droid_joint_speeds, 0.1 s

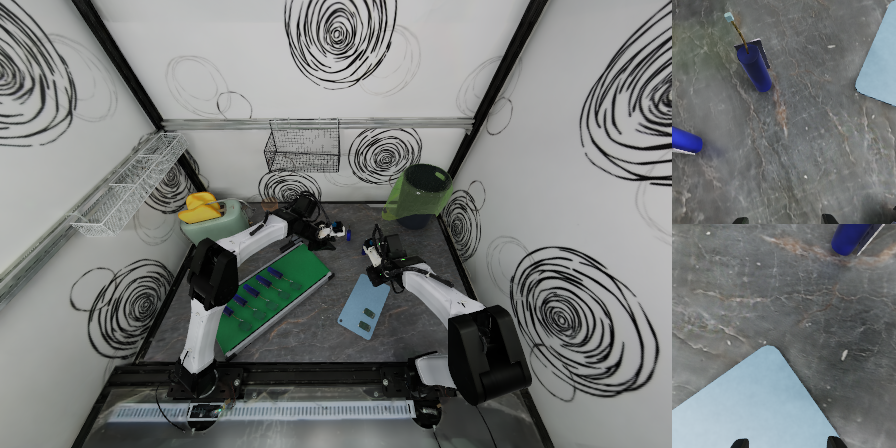R joints 13 82 48 -29 -6 -11, 314 -210 87, 41 21 -89, 44 -90 -1, 37. L joints -31 129 108 -39 34 54, 418 -60 121, 6 -69 -72, -99 4 -13, 35. Camera -55 -71 801, 64 0 -77, 0 -100 0

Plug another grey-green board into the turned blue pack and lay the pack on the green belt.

[-0.06, -0.53, -0.45, -0.13, -0.23, -0.43, 0.60, -0.03, 0.13, -0.21, 0.84, 0.20, -0.54, 0.61]
